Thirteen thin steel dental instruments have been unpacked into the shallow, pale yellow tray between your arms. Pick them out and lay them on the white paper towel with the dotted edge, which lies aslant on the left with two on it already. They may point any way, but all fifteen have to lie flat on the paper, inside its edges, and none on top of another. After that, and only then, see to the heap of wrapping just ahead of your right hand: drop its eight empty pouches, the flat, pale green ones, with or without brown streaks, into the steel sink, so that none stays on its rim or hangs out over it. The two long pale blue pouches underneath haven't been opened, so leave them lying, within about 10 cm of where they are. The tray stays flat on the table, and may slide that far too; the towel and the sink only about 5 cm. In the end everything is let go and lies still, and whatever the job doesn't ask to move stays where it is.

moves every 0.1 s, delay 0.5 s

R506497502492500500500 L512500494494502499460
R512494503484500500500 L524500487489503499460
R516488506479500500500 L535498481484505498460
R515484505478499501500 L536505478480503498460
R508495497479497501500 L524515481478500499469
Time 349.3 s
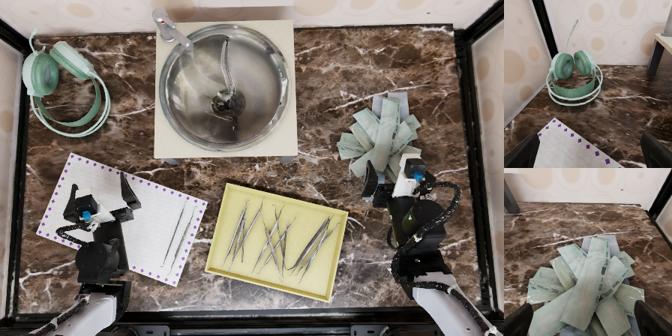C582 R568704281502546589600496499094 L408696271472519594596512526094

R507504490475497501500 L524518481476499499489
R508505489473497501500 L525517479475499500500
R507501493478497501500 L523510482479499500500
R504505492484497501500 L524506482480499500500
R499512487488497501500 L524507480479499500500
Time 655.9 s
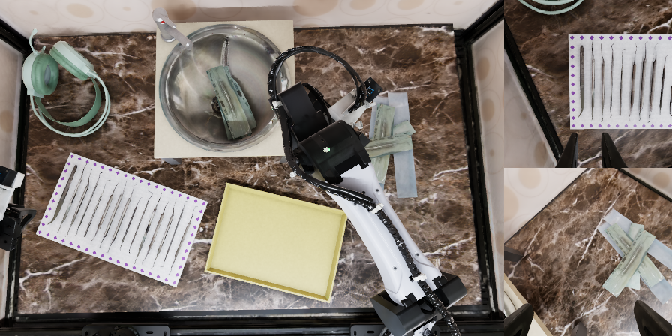C582 R535679298542579544566506426094 L374690254512595529593500464020

R528535485493518496500
R527541484491518496500
R525541483490517496500
R524538482490516497500
R523533482490514497500
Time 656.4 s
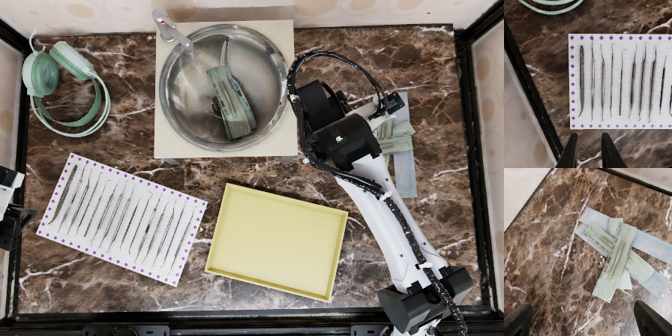C582 R543685296548581534548508413094 L374690254512595529593500464020

R522527482491512497500
R520524482491510496500
R519524482490508495500
R519523482489507495500
R519522482489506495500
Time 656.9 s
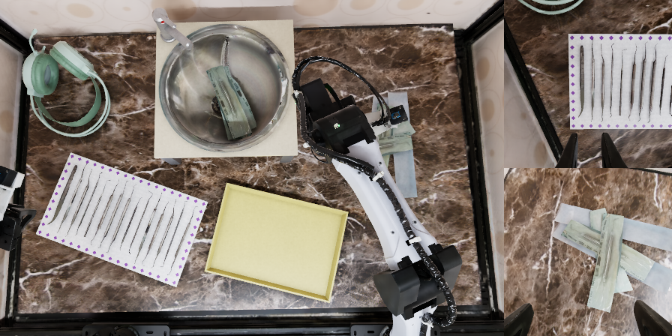C582 R548697295551583522530507405094 L374690254512595529593500464020

R519520482489506495500
R519519482490506495500
R518518482490505495500
R517516482490504495500
R516514483490503495500
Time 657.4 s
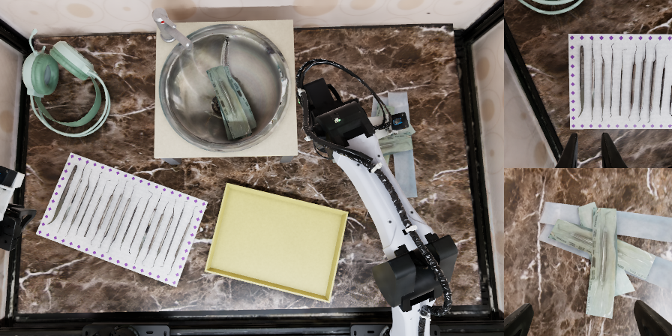C582 R549701295551584517521507403094 L374690254512595529593500464020

R515513484490502495500
R515512484490502494500
R515511484490501494500
R515510484490501494500
R513508486491501495500
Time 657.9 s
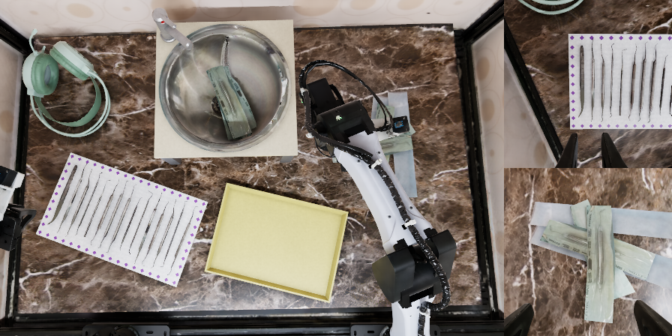C582 R550703294551585515517507402094 L374690254512595529593500464020

R510505489493501496500
R506502493496500497500
R503500497
hold
R500497501
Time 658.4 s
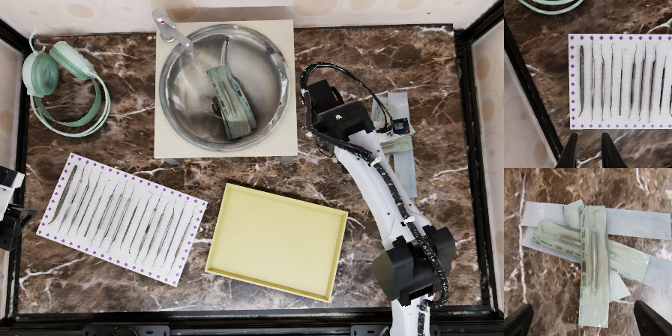C582 R553706292553584509515501401094 L374690254512595529593500464020

R500498502
R500498502
R500498502
R499498501
R499498501
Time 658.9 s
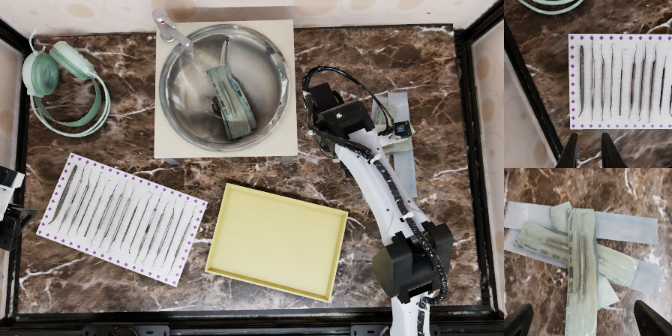C582 R554707290555584505515496401094 L374690254512595529593500464020

R499499501
hold
hold
R511505504502500497479
R522511506502500494479
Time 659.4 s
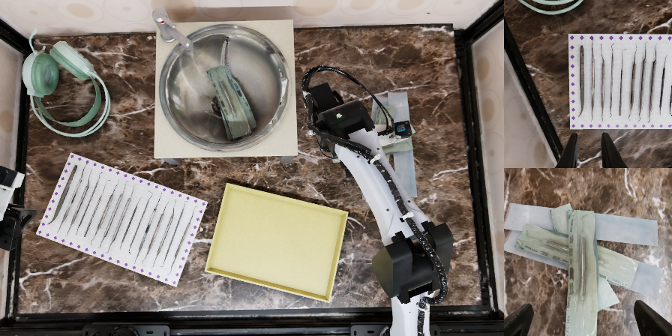C582 R554707290555583505515496401094 L374690254512595529593500464020

R525516507502500493488
R523515509503499494500
R514515510504499496500
R507516508503498498500
R502517508503498499500
R501518506
R500516505
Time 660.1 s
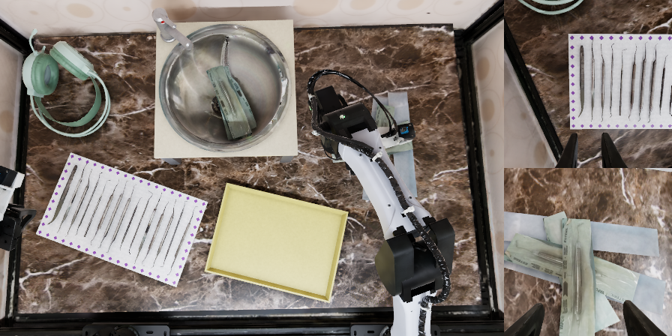C582 R561711290561579504513495401073 L374690254512595529593500464020

R500516504
R500516503
R500515502
R501515502
R501515502
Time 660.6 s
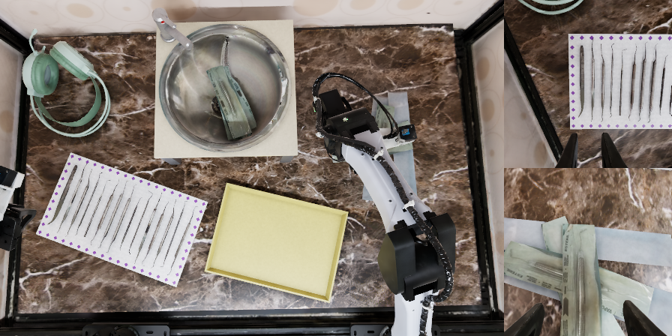C582 R563716291562578506514497401073 L374690254512595529593500464020

R501515501
R501513501
R501510501
R501508501
R501507501
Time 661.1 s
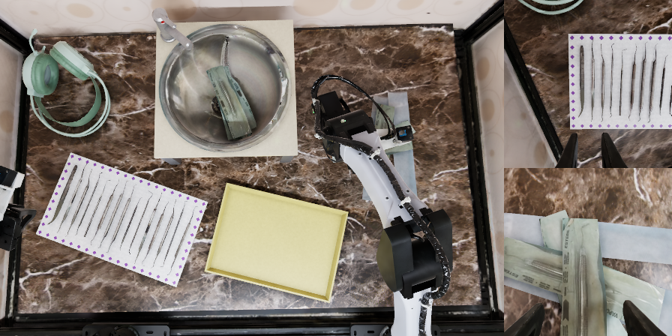C582 R563719292562578507514498401073 L374690254512595529593500464020

R501507501
R501506501
R501504500
hold
hold
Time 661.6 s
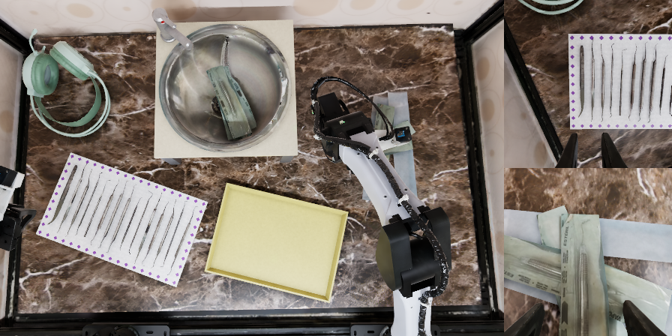C582 R563721292562578507514498401073 L374690254512595529593500464020

hold
hold
R500502500
R500504500
R500504500
